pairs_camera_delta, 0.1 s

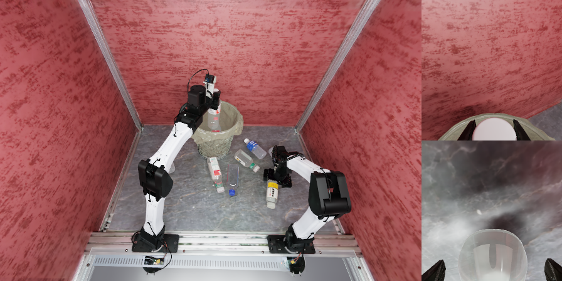R 342 235 925, -1 65 76, 96 22 -17, 88. L 23 -227 801, 43 -63 65, 90 35 -27, 30. Camera 903, 1 -63 -77

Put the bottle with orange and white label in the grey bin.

R: position x=-1 y=+9 z=+14 rotation rx=+0.8 ry=+0.5 rz=+0.6 grip=+1 | L: position x=+1 y=+5 z=+11 rotation rx=+1.0 ry=+0.4 rz=-0.3 grip=-2
